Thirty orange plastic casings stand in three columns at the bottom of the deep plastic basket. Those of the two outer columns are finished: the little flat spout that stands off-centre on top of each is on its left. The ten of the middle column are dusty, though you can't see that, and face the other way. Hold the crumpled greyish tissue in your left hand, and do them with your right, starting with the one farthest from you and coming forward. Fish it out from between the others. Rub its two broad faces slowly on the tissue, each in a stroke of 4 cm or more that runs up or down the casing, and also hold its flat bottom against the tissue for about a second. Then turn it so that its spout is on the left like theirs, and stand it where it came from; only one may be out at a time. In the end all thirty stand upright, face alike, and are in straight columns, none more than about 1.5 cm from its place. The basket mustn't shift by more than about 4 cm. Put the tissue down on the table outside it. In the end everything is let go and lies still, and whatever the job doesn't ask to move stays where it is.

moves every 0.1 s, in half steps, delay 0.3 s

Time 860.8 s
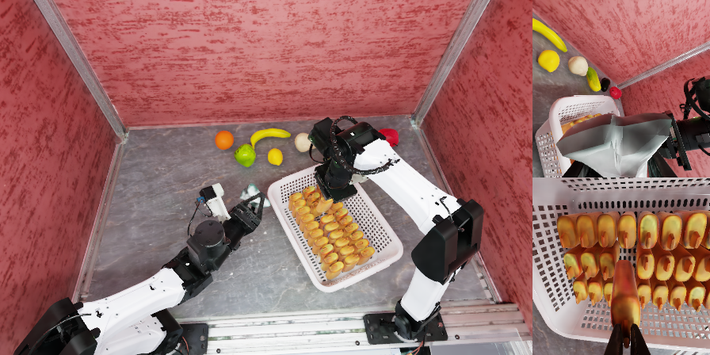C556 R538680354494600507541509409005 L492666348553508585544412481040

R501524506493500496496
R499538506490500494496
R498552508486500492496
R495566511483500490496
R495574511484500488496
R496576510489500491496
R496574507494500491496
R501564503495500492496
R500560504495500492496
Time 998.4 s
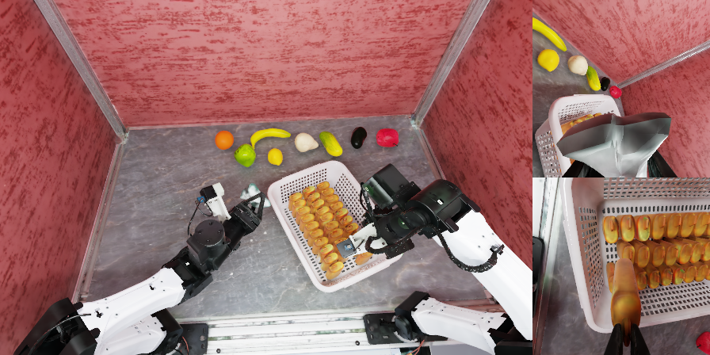C556 R556669319485597520461476589005 L492666348553508584544412481040

R416474564526482516496
R412470568529480518496
R408468570529480518496
R410468567529480518496
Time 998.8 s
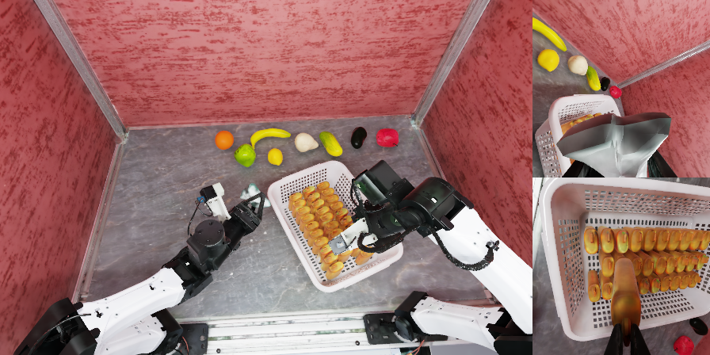C556 R547669325481595523454471584005 L492666348553508584544412481040

R409466568528480519496
R407466567528478519496
R408464566528478519496
R402466560528474519496
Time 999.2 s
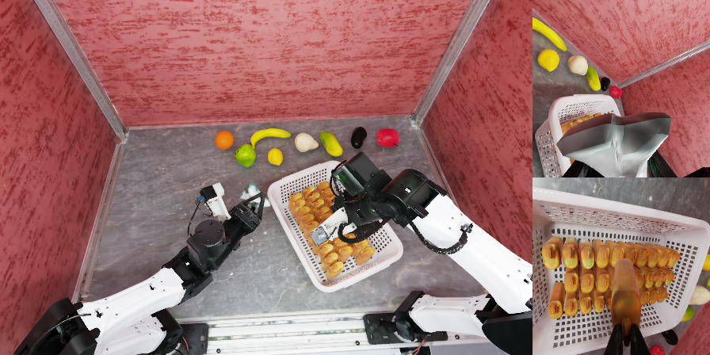C556 R536669334475593529447462576005 L492666348553508584544412481040

R397468554526472518496
R400466549523474519496
R405474521518472516496
R417480498515472514496
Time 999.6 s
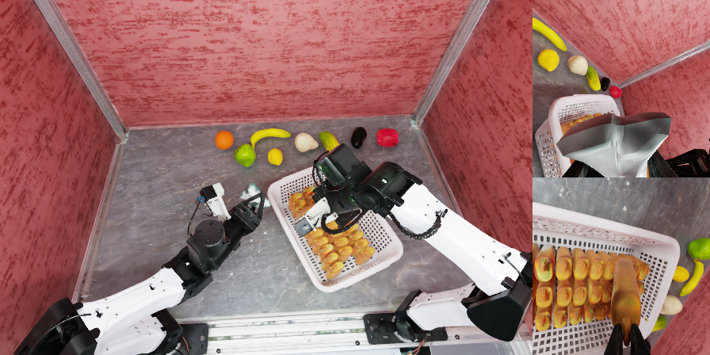C556 R525669342469589533441455567005 L492666348553508584544412481040

R427482481509472512496
R436484482507476511496
R449486488505482510496
R451478491505488510496
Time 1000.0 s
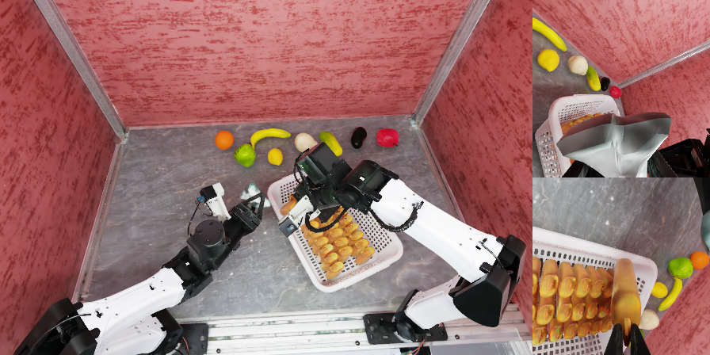C556 R515670343463587533434451556005 L492666348553508584544412481040

R456470492504490512496
R456466494504492512496
R459464494504494512496
R461466490503494511496
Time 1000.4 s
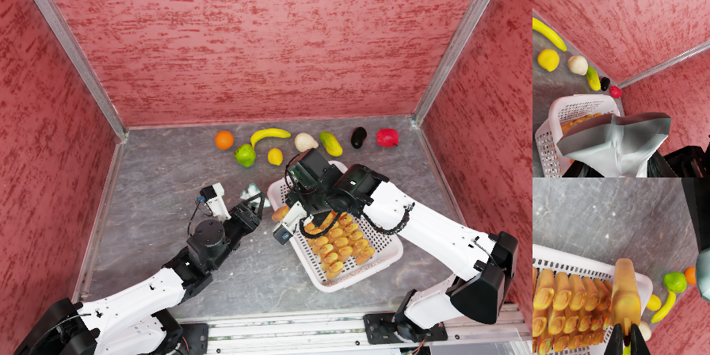C556 R511671341462587531430451552005 L492666348553508584544412481040

R464470490502494508496
R469472490502496508496
R475476494502498508496
R482478496502500508496
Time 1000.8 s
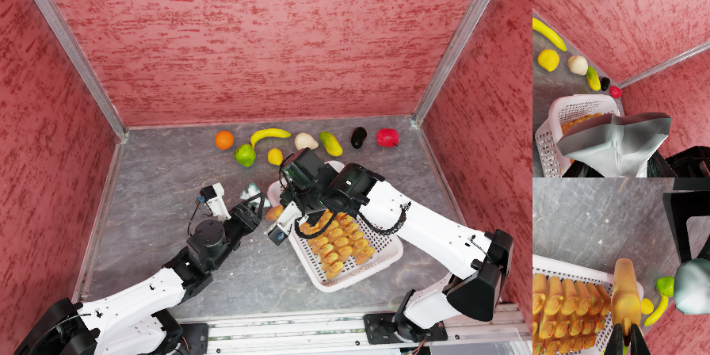C556 R507669341460586531429450549005 L492666348553508584544412481040

R482478498502500508496
R482478498502500508496
R482478498502500508496
R485482498500500507496
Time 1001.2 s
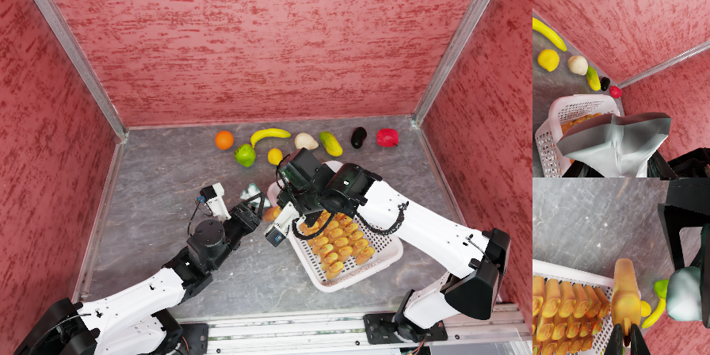C556 R507669340460586530428450549005 L492666348553508584544412481040

R489488498
R494496499
R496498500
R497500498
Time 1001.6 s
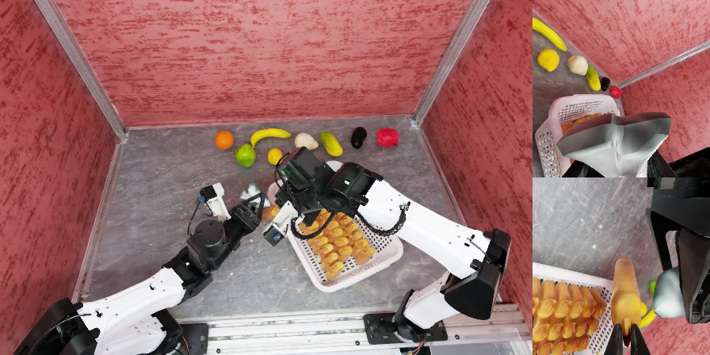C556 R505666340458585531430447548005 L492666348553508584544412481040

hold
hold
hold
hold
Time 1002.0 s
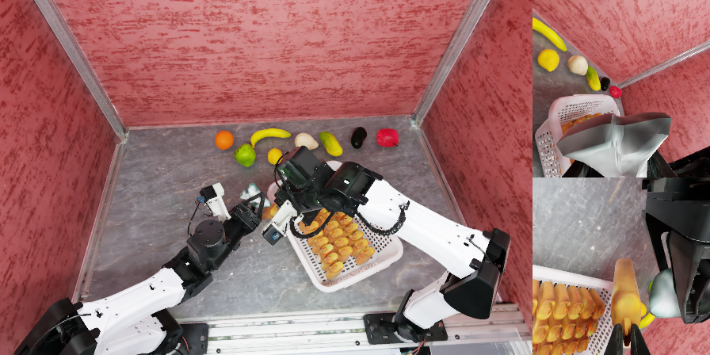C556 R504666340457585530430447549005 L492666348553508584544412481040

hold
R490490508503498499496
R479482515
R472476518504496500496
R472476518506494499496
R484472511506494501496
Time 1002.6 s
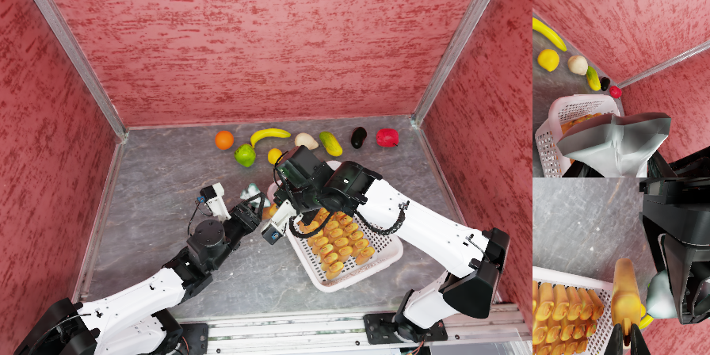C556 R503665341456585531430447548005 L492666348553508584544412481040

R490466505507494504496 L505502496
R494460501507496507496 L506504494
R498456499507496507496 L506506494
R501456498509496508496 L503512495
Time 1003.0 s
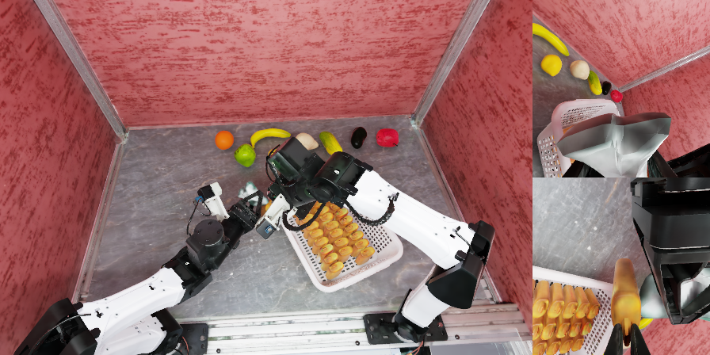C556 R502664342460587529428450549005 L491666349551507586544412481040

R501454498509496508496 L502514497
R502452497509496508496 L502516497
R505446496509496508496 L499514497
R505444496511496509496 L499514497
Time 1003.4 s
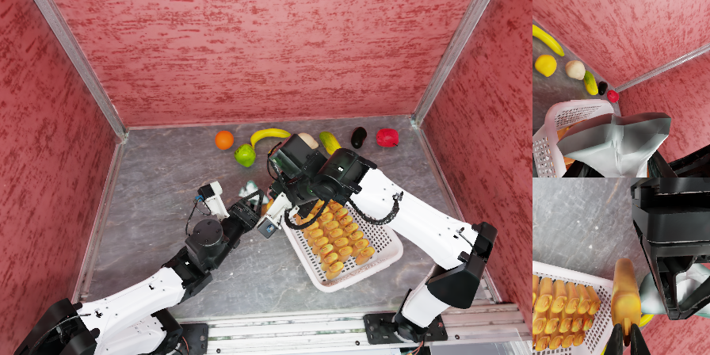C556 R503661341460587528428451549005 L492664349552506585543412480040

R507444497511496509496 L499514497
R507444497512496512496 L499512497
R507442497512496512496 L498508499
R508440495512496512496 L498506499
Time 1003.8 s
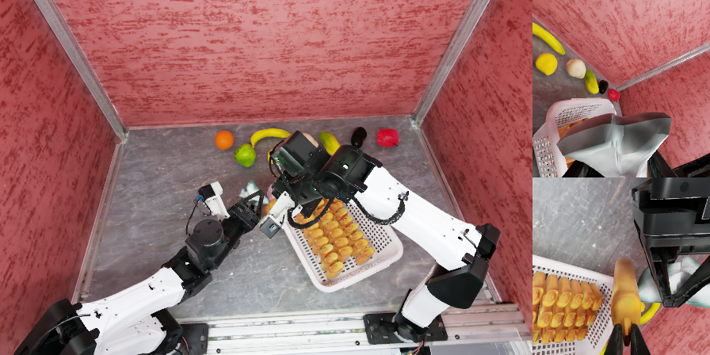C556 R504658339461588527427453550005 L492665348552507585544412480040

R510436495513496513496 L498504499
R518440490513496513496
R526444485513496513496
R519420488518496520496
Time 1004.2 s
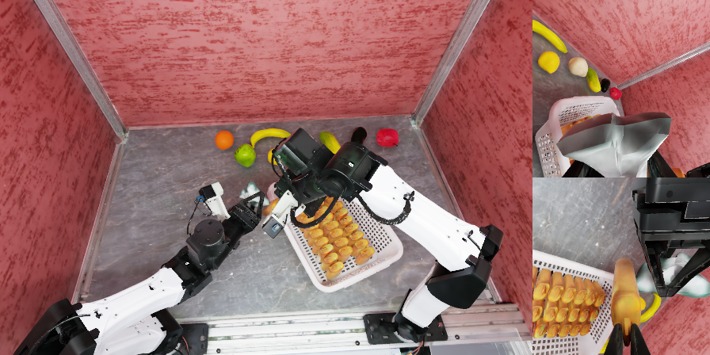C556 R506655338462588527427453550005 L492666348553508585544412481040

R513402494520496524496
R469388523524496529496
R434386546526498530496 L498488503505498496490
R418440558519498523496 L499476506507496493490
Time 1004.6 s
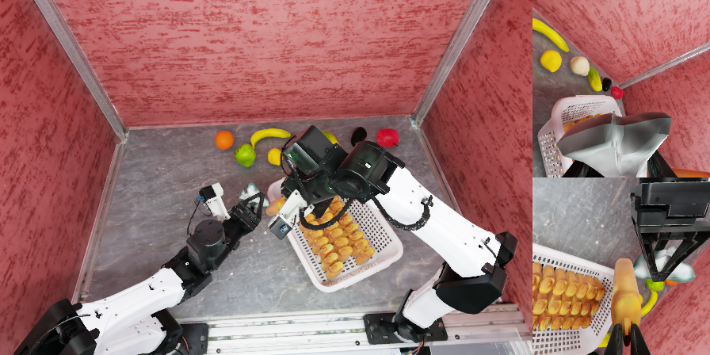C556 R509648336457585530429448548005 L492668348553511584546413482040

R417502559512498512496 L499476506509496494490
R424536555509498508496 L499476506507498493490
R433544548509498508496 L499480506506498494490
R438552544511500509496 L499486506
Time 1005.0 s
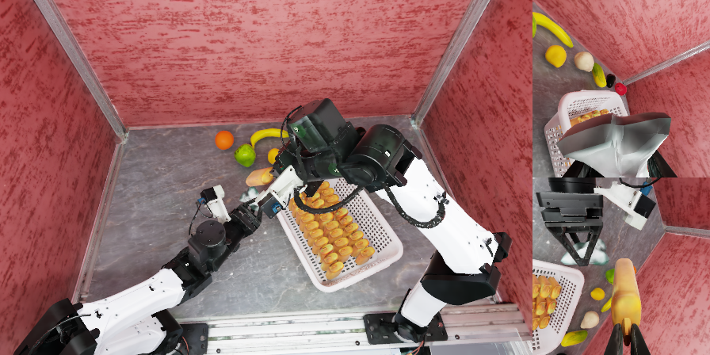C556 R498633343444573539439432540005 L492669347553512584546413483040

R443558543509500508496 L498492503
R468564525506500506496 L498494503
R494562510507500504496 L498496503
R515544495505500503496 L498498503
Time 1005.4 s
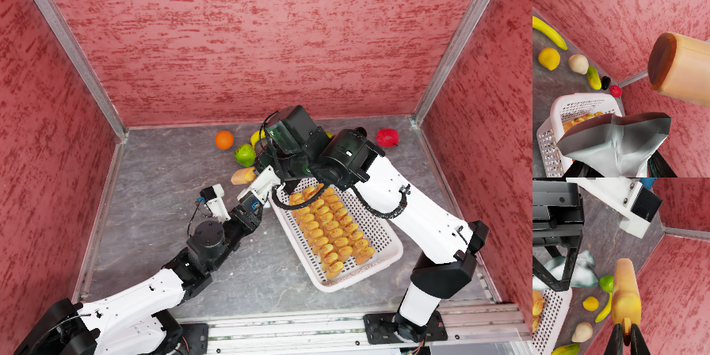C556 R489643349443572539439430539005 L492667348554508584544412481040

R526506488507500507496
R532488482 L499486502
R534484479501500498496 L495488504
R536484480 L492492505
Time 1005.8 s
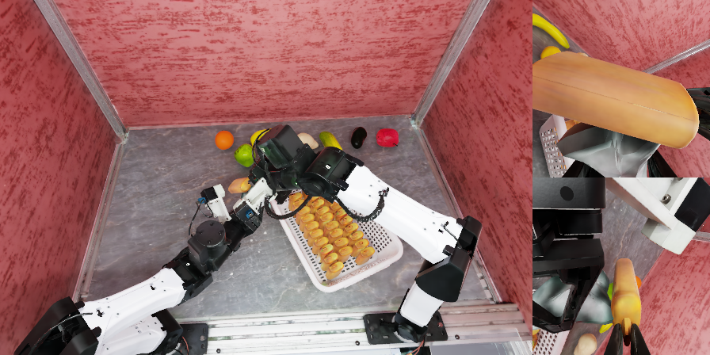C556 R488653350442571540440430538005 L493668347554510583545413481040

R537484478 L492496505
R539480475 L492496505
R542478474499500494496 L492496505
R544474473499500494496 L492496505
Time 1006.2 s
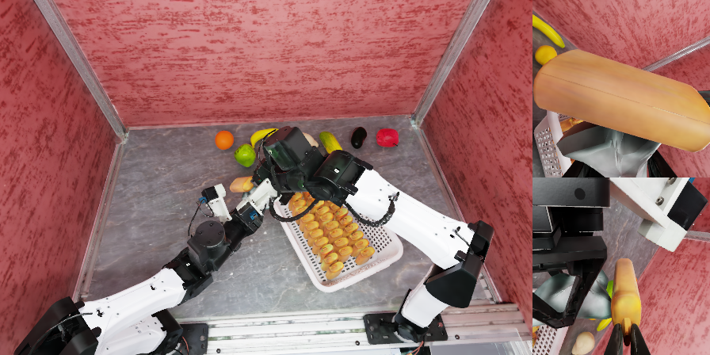C556 R489651349441569541441428537005 L493667347555508583544413480040

R544474473499500494496 L492498505
R544478473497500493496 L493500503
R543480475497500493496 L495502504
R544482473496500491496 L496502502
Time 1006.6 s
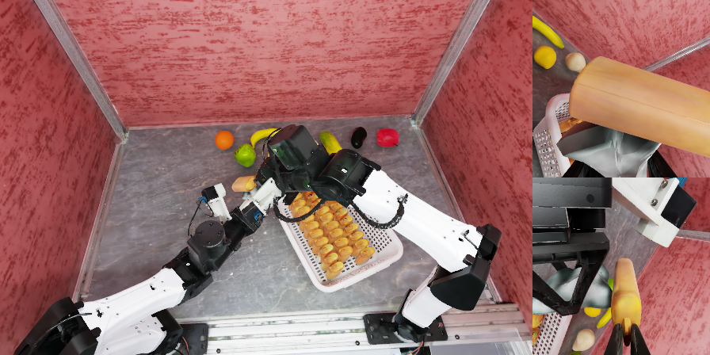C556 R491647347440569541442427537005 L493666347555508583544412479040

R544482473496500491496
R548482471495500490496
R551482470495500490496
R551474470492500483496 L503502499
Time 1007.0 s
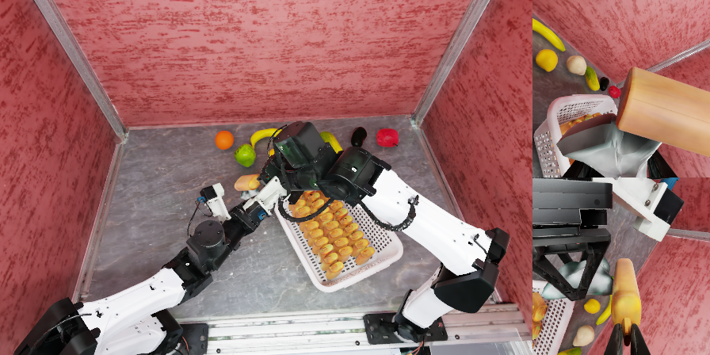C556 R493644346440569541442427537005 L492666348553508584544412480040

R550466472488500478496
R534482483488500478496 L504502498
R515518498488500478496 L510504492499506502490
R506548506488500478496 L513506489499508502490
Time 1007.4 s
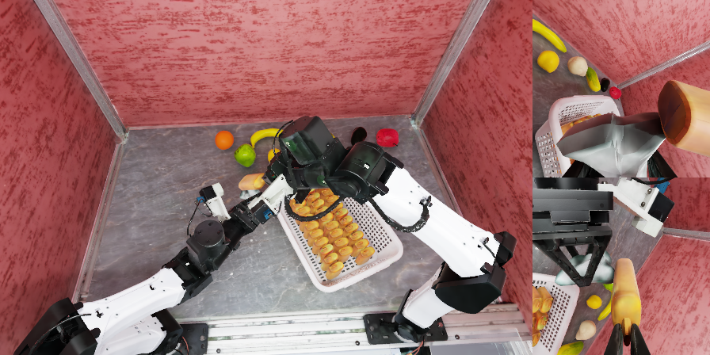C556 R497636343441570540441429538005 L491666349551508586544412481040

R499544509492500483496 L513506489499508502490
R499524509496500491496 L512504491499508502490
R501510510 L509504494499506502490
R499508509 L509504494
